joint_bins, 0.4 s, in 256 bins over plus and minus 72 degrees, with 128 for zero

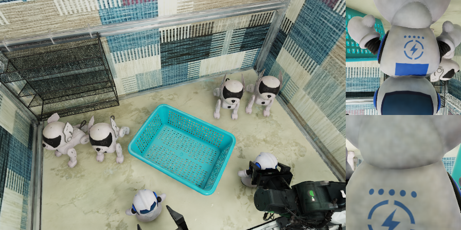R joints 69 56 27 -42 63 -109, 201 -207 118, 87 -20 -45, 23 97 3, 74. L joints -93 73 38 -87 -64 52, 147 196 146, 90 19 -39, -22 97 -4, 91. Camera 35 182 823, 54 -19 -82, -32 -95 1

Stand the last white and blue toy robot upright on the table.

128 127 127 129 127 126 94 128 128 128 128 128 128 255
